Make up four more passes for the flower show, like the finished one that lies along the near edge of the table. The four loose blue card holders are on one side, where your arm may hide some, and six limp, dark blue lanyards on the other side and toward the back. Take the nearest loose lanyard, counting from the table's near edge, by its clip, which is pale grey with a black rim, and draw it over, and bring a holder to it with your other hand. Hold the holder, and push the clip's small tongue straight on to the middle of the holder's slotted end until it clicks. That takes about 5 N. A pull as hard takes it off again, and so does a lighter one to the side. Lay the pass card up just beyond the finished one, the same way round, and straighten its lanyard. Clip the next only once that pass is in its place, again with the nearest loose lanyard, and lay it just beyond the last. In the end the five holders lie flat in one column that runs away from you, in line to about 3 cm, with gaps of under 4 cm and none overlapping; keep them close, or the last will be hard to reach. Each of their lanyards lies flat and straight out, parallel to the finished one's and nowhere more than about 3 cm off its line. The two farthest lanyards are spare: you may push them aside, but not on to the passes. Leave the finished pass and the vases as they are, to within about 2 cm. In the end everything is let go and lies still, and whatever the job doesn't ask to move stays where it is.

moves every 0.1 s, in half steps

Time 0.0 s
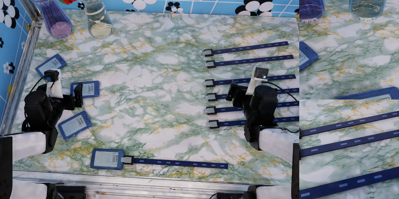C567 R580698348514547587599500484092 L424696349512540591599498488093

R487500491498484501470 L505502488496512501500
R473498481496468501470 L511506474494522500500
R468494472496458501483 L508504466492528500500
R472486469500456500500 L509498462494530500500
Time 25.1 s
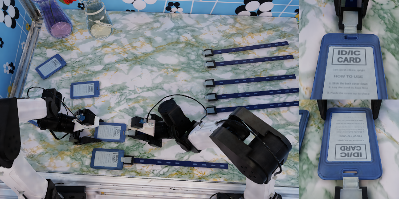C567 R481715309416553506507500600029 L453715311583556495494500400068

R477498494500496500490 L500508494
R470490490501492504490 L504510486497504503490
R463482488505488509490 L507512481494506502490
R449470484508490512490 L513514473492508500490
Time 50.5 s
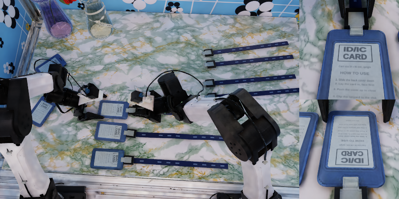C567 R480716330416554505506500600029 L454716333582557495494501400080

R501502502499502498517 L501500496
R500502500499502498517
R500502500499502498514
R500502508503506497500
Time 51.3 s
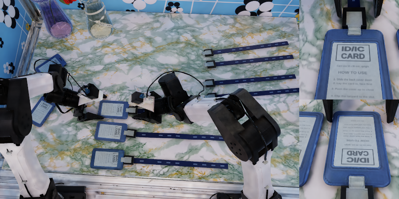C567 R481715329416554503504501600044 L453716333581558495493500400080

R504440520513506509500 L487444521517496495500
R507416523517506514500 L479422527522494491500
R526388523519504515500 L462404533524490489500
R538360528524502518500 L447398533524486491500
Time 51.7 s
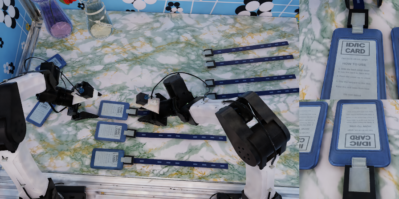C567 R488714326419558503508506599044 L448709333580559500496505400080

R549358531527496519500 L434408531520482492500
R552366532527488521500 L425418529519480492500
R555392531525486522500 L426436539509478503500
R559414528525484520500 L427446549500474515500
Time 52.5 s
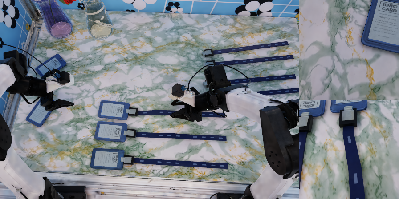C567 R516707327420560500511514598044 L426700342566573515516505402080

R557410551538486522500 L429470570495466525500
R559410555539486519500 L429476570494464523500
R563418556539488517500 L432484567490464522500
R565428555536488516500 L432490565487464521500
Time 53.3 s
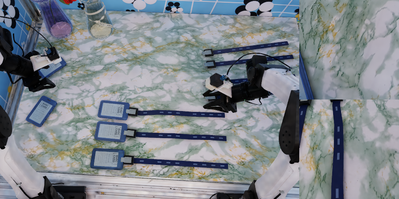C567 R542701333418558501509512599044 L407698356539590519540502408080

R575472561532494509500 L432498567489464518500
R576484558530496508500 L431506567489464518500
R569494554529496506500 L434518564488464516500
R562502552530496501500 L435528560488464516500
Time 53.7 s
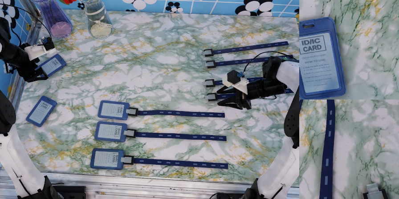C567 R556703337416555501509513599044 L396701365523596515553500415080

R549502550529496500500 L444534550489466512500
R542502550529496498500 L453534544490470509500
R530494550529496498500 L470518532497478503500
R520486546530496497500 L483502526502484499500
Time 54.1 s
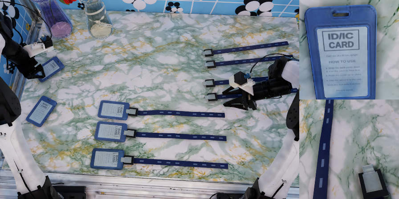C567 R561706337416554499508514599044 L390707369515599508562497421080

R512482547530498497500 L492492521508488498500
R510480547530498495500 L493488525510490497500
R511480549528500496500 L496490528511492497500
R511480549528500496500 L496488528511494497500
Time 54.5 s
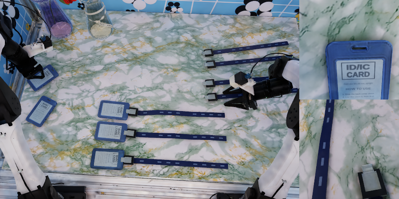C567 R561705338416554500507511599044 L389707369514599507564497423080

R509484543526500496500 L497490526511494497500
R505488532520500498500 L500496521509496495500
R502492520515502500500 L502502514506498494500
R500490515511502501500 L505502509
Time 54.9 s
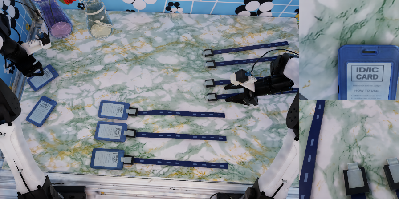C567 R562705342417556504507503600044 L388706371515598511566499425080

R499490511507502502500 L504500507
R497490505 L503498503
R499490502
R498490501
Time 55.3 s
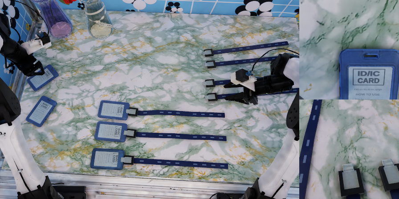C567 R562705343417555505507501600044 L389706372516598512566499425080

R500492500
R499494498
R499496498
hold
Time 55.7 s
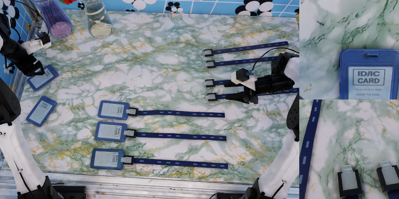C567 R562704343417555506507500600044 L389706372516598512566499425080

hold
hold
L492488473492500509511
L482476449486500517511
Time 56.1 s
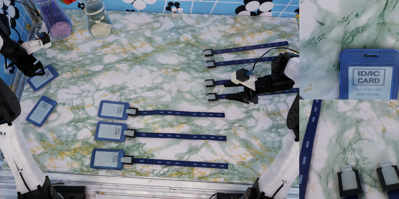C567 R562704343417555506507500600044 L389707371516598511566498425088

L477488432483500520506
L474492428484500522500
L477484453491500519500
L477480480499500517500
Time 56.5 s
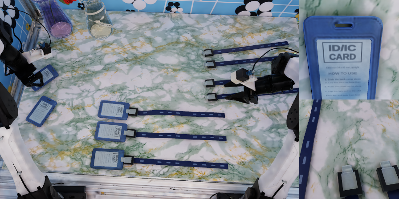C567 R562704343417555506507500600044 L387709362510599501566494425091

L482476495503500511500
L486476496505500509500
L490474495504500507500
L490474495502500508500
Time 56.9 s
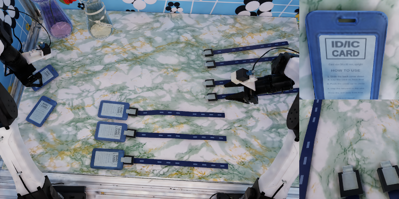C567 R562704343417555506507500600044 L386709361508600502566496425091

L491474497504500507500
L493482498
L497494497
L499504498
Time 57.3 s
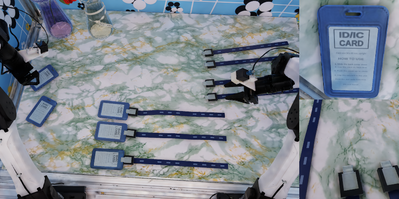C567 R562704343417555506507500600044 L385705361505600504567500425091

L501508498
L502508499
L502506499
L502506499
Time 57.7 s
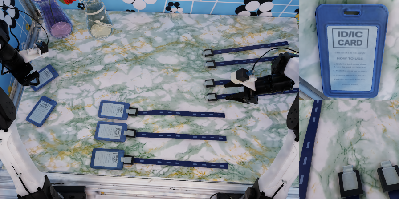C567 R562704343417555506507500600044 L385705361505600504566500425091

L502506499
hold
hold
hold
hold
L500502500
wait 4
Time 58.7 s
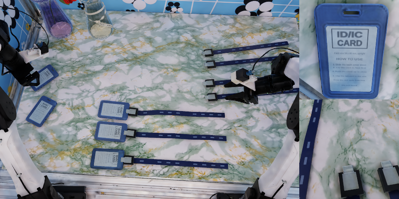C567 R562704343417555506507501600044 L385706361505600504566500425091

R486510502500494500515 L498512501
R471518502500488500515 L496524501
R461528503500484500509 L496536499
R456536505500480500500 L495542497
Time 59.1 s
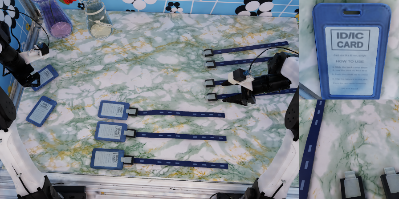C567 R559704343416555502503501600058 L385708361505600504566500425091

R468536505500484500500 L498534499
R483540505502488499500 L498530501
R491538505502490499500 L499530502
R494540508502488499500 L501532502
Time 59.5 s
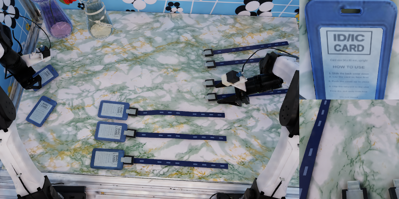C567 R555708342416554498498502600059 L385711360505600504566500425091

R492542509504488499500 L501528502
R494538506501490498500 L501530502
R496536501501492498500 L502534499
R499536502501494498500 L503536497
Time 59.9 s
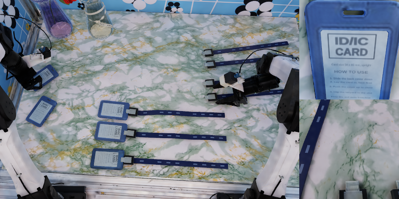C567 R555710343416554496496502600059 L385713361504600505566501425091

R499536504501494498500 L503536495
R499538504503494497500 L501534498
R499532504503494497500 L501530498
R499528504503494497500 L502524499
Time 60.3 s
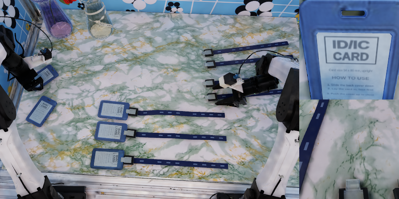C567 R555712343416554495496502600059 L385715361504600505566501425091

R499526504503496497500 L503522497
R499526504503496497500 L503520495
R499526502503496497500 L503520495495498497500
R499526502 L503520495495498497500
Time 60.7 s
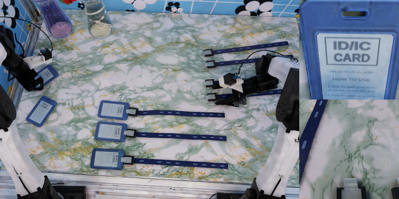C567 R555713343416554496495501600059 L385716361504600505566501425091

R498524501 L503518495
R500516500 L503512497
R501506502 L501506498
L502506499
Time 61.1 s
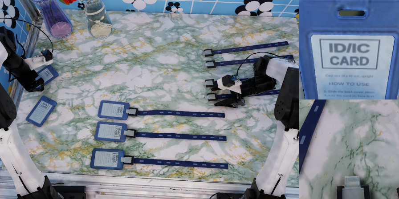C567 R554715343416554494494501600059 L385717361505600504566500425091

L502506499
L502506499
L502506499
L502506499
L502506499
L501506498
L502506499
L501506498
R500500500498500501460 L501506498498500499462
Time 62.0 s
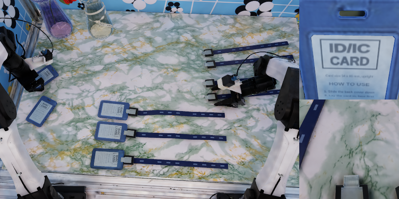C567 R555715343417555495494500600050 L385717361505600504567500425082

R500500500498500501460 L501506498498500499462
R499500498498500501473 L501504498498500499480
R499500496498500501487 L501504498498500499486
R499500496498500501487 L501504498498500499486
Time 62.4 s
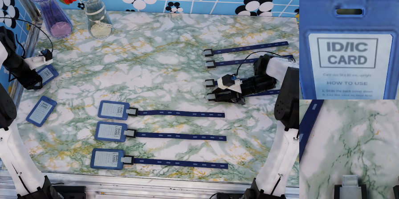C567 R555715344417555495494500600029 L385717361505600504567500425068

R499500496498500501487 L501504498498500501486
R499500496 L501504498
R499500496 L501504498
R490486501496502501490 L508474493500502494490
R479470506496506501490 L515446487500504487490
R477468507496506501490 L517440487502504487490
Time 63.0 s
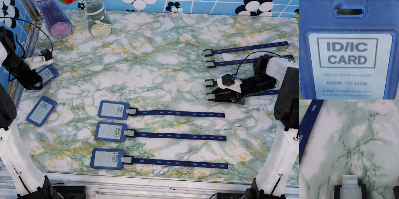C567 R554715344417555494495502600029 L386716360508600502567496426068

R458460513500508500490 L527416492507510488490
R445450519506510500490 L532394503514514492490
R443444526509514501490 L535378512521516494490
R437446532513518502490 L557382516525524499490
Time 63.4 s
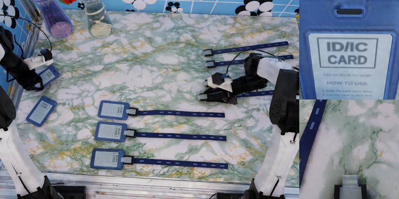C567 R546713343418557494496505600029 L389712358514599500565491424068

R435454534514520504490 L578396516525530501490
R435460532512520505490 L590414514522534504490
R433460535512518507490 L598436506518536503490
R433460535513518509490 L591450504518536503490
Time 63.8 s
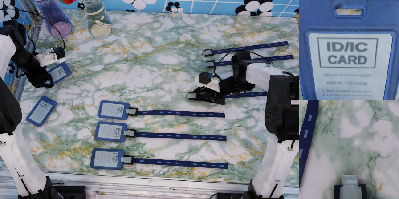C567 R535713344419559499502505600029 L403707358515599500552492415068

R432458531513516509490 L589452502518534503490
R430456532513514509490 L587446505520534502490
R431456534512510507490 L590444508521534502490
R433458535512508507490 L592444507520534502490
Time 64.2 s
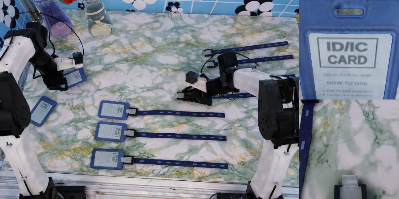C567 R524713344419558501506507600029 L417709356515599497538491408068

R435460534514506504490 L592446506519534501490
R435462534514506504490 L592448506519534501490
R434462537514504504490 L590450502517534501490
R433468539514504504490 L590448502518534499490
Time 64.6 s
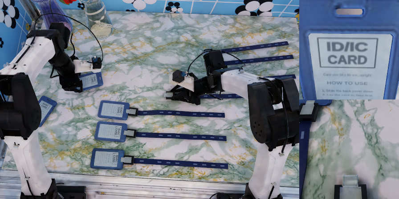C567 R514712344419558500506507600029 L432710355515599495523491403068

R434474545516504504490 L591448504518534499490
R434484545514504504490 L589450504518532499490
R439498541512504505490 L588460507517532501490
R445502538510504505490 L583470510517530501490
